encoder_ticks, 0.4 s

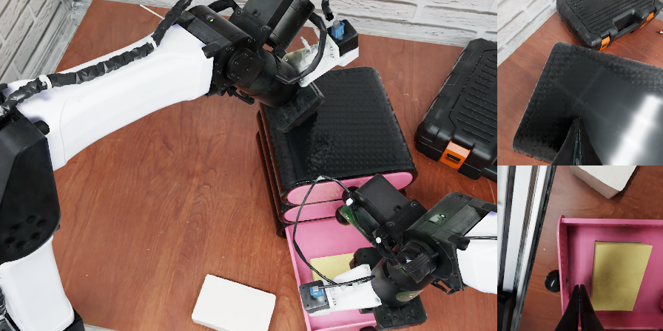R joints 51 82 48 -51 -8 -61, 139 -106 65, -5 15 -99, 93 36 0, 0. L joints -33 101 88 -40 12 16, 368 16 201, 37 -50 -79, -80 -60 0, 0. Camera -101 24 766, 53 9 -84, 18 -98 1
2624,2979,2597,1464,1962,1356,0,1669,3197,3051,1590,2179,2228,0

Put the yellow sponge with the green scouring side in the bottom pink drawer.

2620,3004,2535,1549,1955,1370,0,1667,3207,3049,1578,2175,2229,0
